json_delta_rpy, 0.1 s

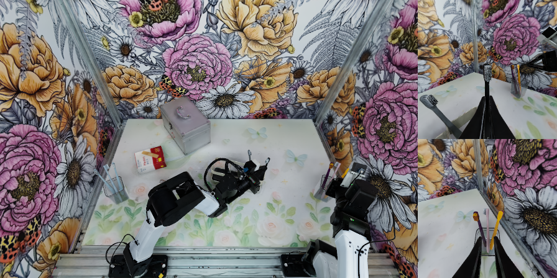R 247 -433 195, 83 -40 -39, -44 -90 0, 21. L 304 -158 178, 56 -82 12, -83 -56 1, 7. Camera -140 55 883, 65 0 -76, 0 -100 0

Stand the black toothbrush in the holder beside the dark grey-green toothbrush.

{"right": {"position": {"x": 0.1, "y": -0.1, "z": 0.3}, "grip": 0.24}, "left": {"position": {"x": 0.1, "y": 0.2, "z": 0.4}, "grip": 0.24}}
